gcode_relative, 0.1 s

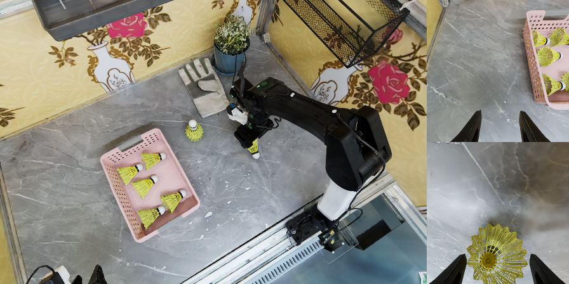R 324 -252 47, -12 3 -99, 25 -97 -6, 71. L 185 303 173, 74 0 -67, 0 -100 0, 44. Camera 155 -3 754, 29 -17 -94, -48 -88 1

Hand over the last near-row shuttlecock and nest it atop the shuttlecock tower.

T1 G91 G1 X0.0 Y0.0 Z0.4 A0.0 B0.0 C0.0 S64.9
T2 G91 G1 X0.0 Y0.0 Z0.0 A0.0 B0.0 C0.0 S44.9
